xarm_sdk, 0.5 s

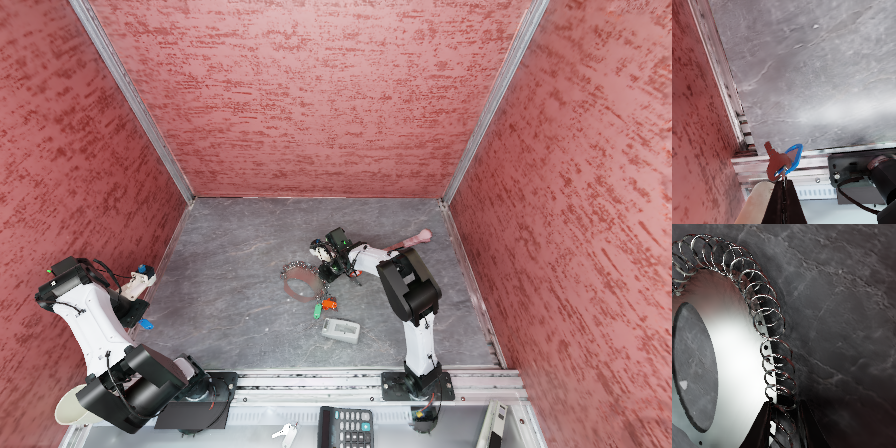R 350 -32 20, 16 47 -87, 72 -66 -22, 19. L 135 448 183, 13 11 -99, -20 -97 -13, 1. Camera -125 -58 894, 63 -2 -78, -1 -100 2
right.set_servo_cartesian([349.6, -31.5, 20.4, -165.7, -26.4, 41.3])
right.set_gripper_position(174)
left.set_servo_cartesian([135.0, 448.0, 183.3, -172.4, -6.1, -12.7])
left.set_gripper_position(9)

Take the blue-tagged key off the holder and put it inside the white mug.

right.set_gripper_position(0)
left.set_servo_cartesian([21.5, 540.7, 195.2, -169.9, -0.3, -3.7])
left.set_gripper_position(0)
